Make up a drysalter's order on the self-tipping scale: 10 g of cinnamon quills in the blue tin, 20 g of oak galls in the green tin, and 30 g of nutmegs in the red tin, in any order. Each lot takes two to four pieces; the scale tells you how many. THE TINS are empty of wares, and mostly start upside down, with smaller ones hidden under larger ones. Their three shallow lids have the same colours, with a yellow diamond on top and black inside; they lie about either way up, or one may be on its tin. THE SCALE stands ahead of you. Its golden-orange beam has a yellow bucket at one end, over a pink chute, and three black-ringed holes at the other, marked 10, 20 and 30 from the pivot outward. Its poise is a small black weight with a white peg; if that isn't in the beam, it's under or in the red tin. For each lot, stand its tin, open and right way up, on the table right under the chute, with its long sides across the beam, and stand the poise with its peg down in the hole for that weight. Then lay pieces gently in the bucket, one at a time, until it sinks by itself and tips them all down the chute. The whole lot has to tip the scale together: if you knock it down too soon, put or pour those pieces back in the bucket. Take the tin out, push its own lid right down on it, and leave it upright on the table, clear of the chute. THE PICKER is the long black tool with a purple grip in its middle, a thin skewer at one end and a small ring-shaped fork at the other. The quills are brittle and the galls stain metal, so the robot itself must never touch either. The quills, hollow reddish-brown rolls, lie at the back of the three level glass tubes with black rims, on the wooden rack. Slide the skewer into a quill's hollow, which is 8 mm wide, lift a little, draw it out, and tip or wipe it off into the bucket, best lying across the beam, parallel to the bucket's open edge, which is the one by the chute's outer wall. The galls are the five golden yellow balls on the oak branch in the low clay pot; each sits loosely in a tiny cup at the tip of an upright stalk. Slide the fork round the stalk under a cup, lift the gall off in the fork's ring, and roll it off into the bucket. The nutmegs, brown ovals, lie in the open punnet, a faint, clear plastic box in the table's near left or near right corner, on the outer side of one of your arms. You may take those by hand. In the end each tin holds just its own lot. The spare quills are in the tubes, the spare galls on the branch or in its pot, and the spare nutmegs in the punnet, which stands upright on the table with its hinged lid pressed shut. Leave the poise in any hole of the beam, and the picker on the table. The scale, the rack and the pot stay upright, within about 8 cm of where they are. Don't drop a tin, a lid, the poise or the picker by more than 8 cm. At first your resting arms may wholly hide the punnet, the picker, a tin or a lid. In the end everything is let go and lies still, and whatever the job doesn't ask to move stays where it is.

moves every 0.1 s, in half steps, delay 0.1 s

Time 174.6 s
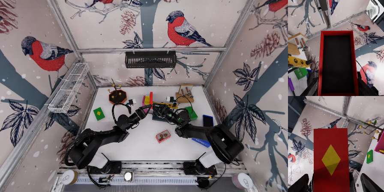C550 R508654359415476547497591540081 L507653355580476556504410457058

R481480517
R488484512
R494490511
R499492510
